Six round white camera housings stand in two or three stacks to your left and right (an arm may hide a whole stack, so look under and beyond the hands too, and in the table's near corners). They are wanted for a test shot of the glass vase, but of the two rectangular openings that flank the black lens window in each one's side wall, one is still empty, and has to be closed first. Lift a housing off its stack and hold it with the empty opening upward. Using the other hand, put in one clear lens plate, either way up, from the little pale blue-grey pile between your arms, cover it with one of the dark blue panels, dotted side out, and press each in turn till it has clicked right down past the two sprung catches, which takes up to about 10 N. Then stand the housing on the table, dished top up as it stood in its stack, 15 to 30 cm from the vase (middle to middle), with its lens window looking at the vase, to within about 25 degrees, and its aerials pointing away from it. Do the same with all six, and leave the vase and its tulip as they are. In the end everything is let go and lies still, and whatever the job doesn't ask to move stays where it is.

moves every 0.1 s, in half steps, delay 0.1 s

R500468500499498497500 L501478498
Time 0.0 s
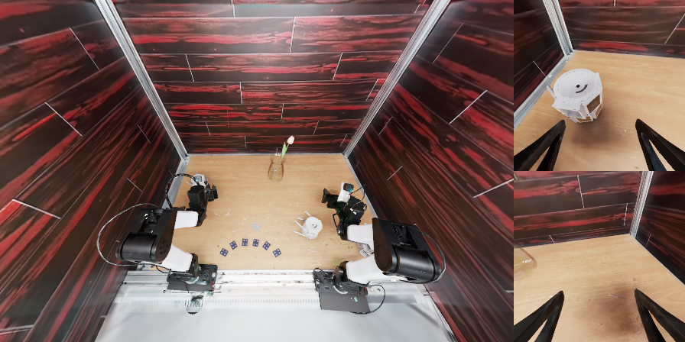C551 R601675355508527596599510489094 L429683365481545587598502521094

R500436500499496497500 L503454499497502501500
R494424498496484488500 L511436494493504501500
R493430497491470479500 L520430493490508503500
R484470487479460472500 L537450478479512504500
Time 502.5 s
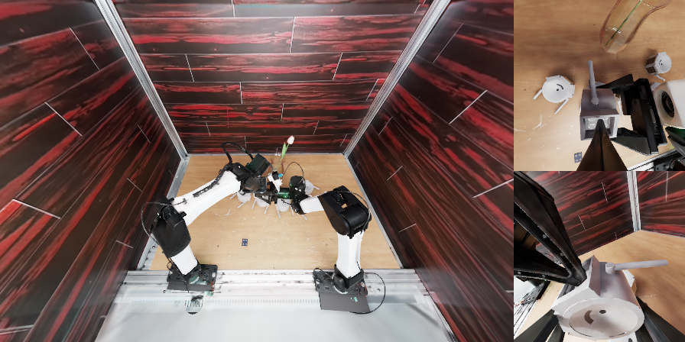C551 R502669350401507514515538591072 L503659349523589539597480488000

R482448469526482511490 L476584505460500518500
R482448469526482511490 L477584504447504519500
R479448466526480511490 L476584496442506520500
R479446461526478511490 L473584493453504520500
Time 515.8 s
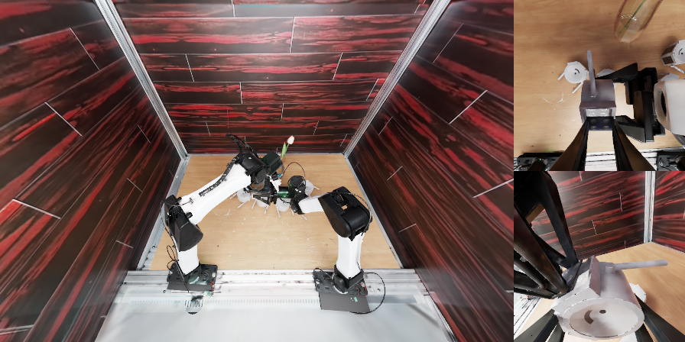C551 R499661346400500505505528596072 L501651341501595533600500495032

L499490513507498499490
L498488510507498499490
L496490509507498499490
L496490509507496499490
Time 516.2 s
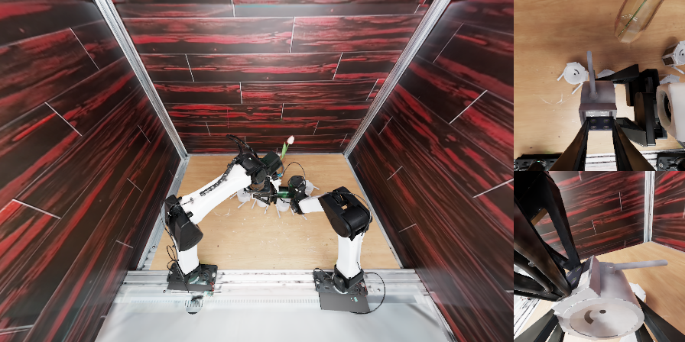C551 R499661346400501505505528596072 L501651342502594533600500495032

L496488509507496499490
R498496499 L497488507505498498490
R498496499 L497488507504498500490
R498496499 L497488507
R498496499 L498488506
R498496499 L498488506
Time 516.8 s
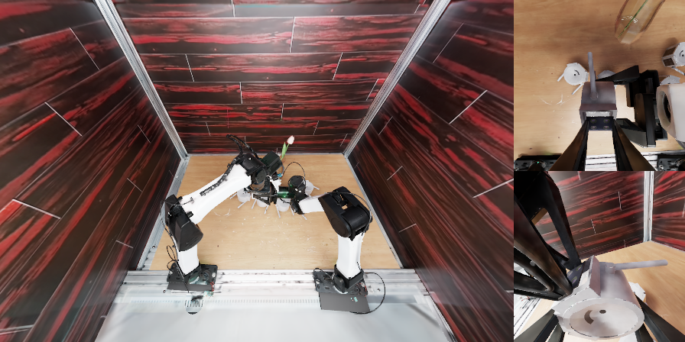C551 R499662346400501505505528596072 L501651342501594534600500495032

R498496499 L499490502
L503494499
L504496495
L505498493
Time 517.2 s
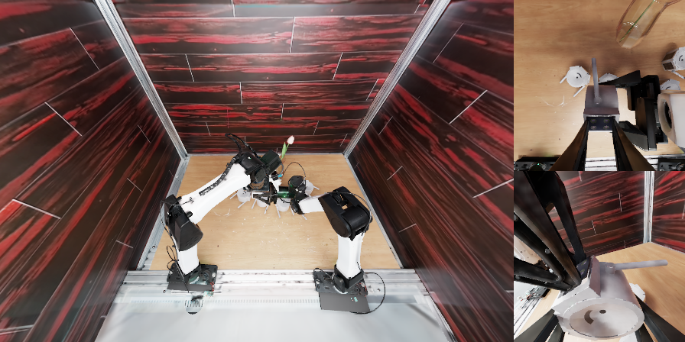C551 R499661346400500505505527596072 L501650344501593536600500496032

L503500493
L503502493
L503502493
L503502493
L502502494
L502502496
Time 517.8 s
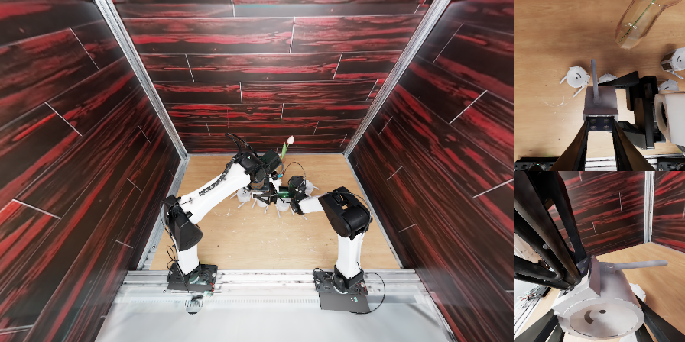C551 R499661346400500505505527596072 L501650344502593536600500496032

hold
hold
hold
hold
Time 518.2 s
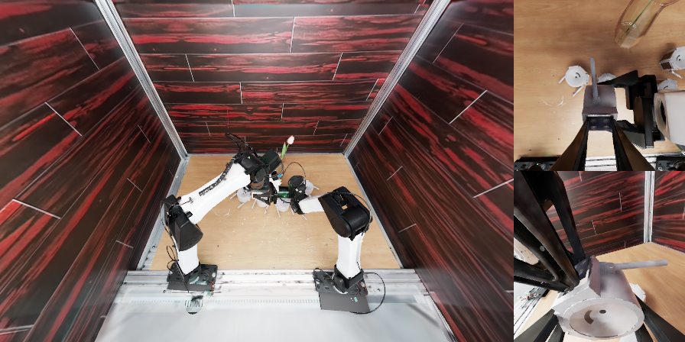C551 R499661346400500505505528596072 L501650343502594535600499496032

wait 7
L499502497500500500514
L498500499500500500507
hold
L500496500
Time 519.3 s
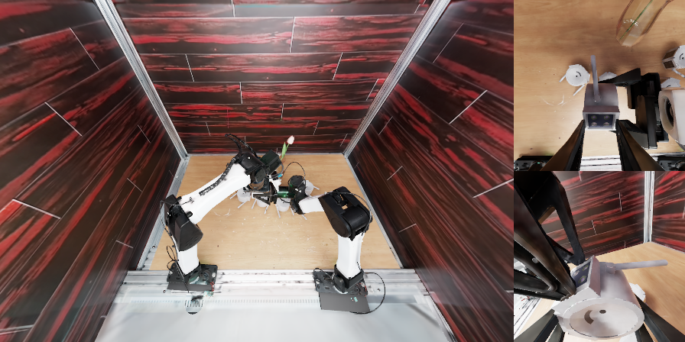C551 R499661346400501505505528596072 L500650343501594535600500496039

L500496500
L502496501
hold
L500498496
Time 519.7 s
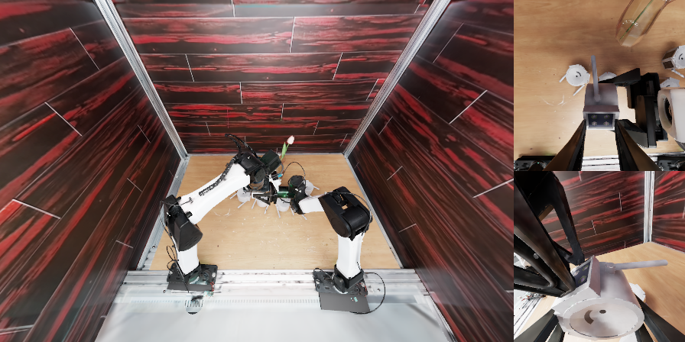C551 R499661346400501505505528596072 L500650343501594535600500496039

L499496493
L499496493503500499461
L500498496500500500461
L502502496500500500485
L502504501
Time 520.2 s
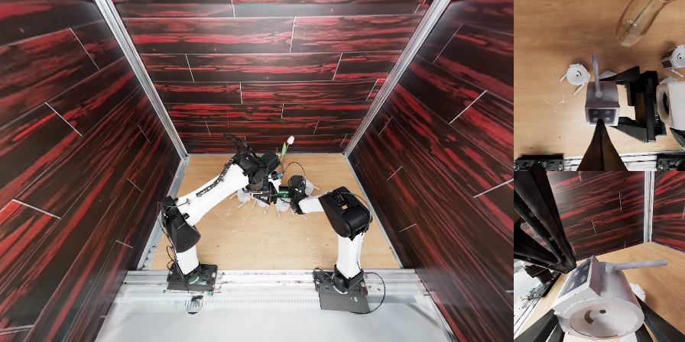C551 R499661346400500505505528596072 L500649342502594535600499496000

L502504501
L502504501
L502504501
L502504501
L502504501
L502504501
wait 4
L501500503
L503500503
L503502503
L503502503
L502504505
L502506505
L504508506
L503512508
L501514507
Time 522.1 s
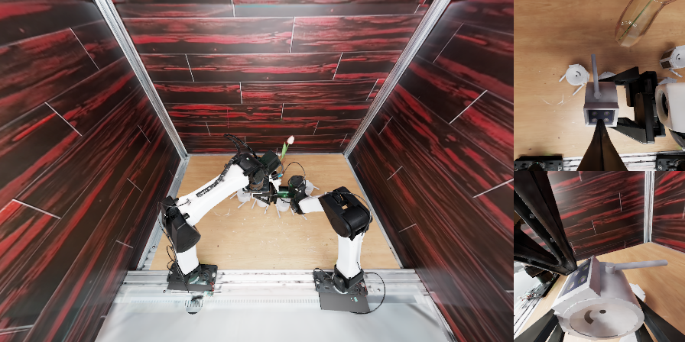C551 R499661346400500505505528596072 L501649342503593536600499496000

L501518507
L501518507
L501520509
L502526512
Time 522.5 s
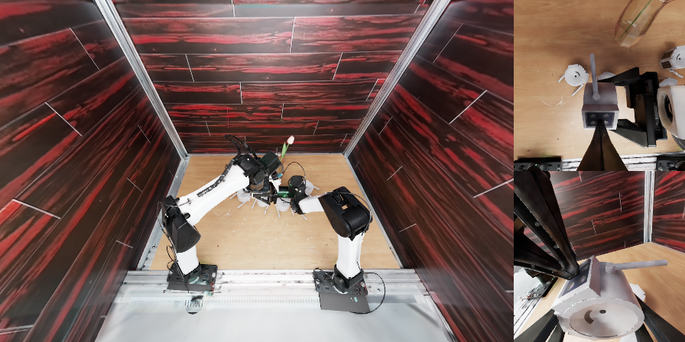C551 R499661346400500505505528596072 L501651342503593536600499496000

L502530512
L502538516499506487500
R498496499 L505546519499512471500
R500488500507500503490 L502548520497512475500
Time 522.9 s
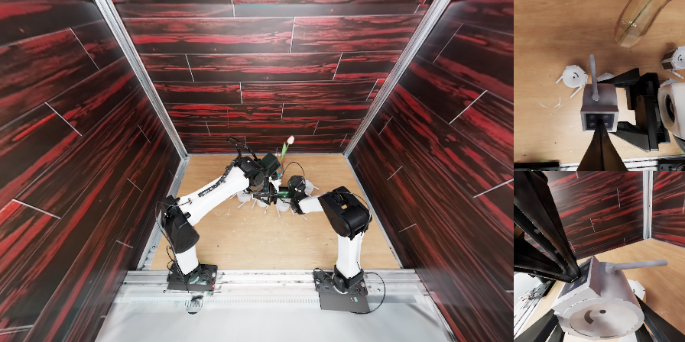C551 R499664347400503506507532594072 L501654343509592537600493495000

R499476497511498505490 L505548524496510483500
R500474496513496505490 L503556525495506496500
R497474490513496505490 L499568523493504501500
R495472487513494505490 L496566516491504505500
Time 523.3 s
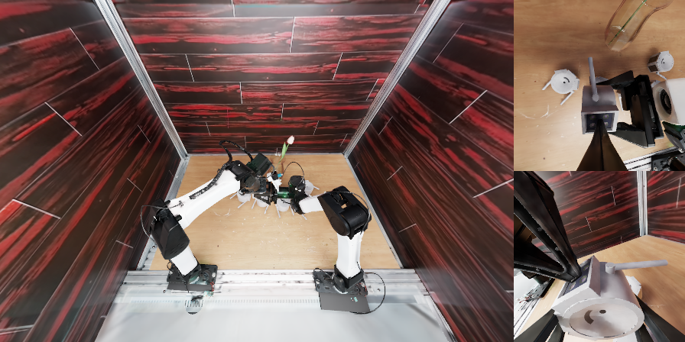C551 R501666349401504509510534594072 L502655346519590539598483491000

R492470484515492506490 L492572514490502509500
R490468481515490506490 L489576517489500511500
R490466481517488507490 L489580517489500511500
R490468481515490506490 L488576514489500511500
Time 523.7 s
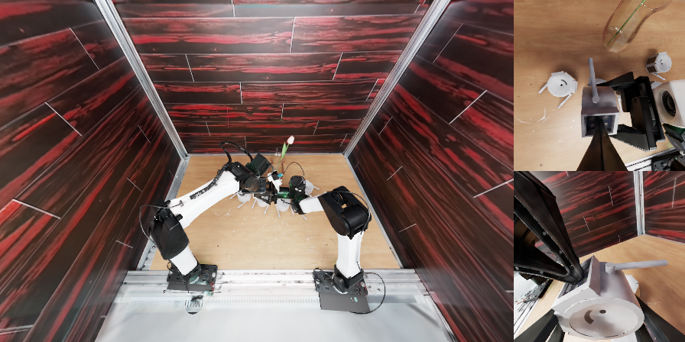C551 R501666349401505511512534593072 L502657347521590539598481490000

R489466480515488506490 L487580516488500513500
R488464478517488507490 L485584515488500513500
R488464478517486507490 L484588517488500514500
R488462478519486508490 L484592517488500514500
